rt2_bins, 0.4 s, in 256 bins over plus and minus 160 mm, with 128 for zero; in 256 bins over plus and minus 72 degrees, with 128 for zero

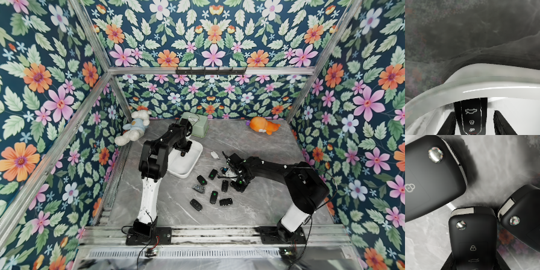R 223 -139 16, -1 -1 -100, 79 -61 0, 32. L 460 173 25, 15 -4 -99, -32 -95 -1, 41. Camera -122 67 896, 63 -1 -78, -1 -100 0

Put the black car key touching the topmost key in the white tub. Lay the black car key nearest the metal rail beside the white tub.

0 128 127 141 128 129 127 214 102 113 185 129 131 120 138
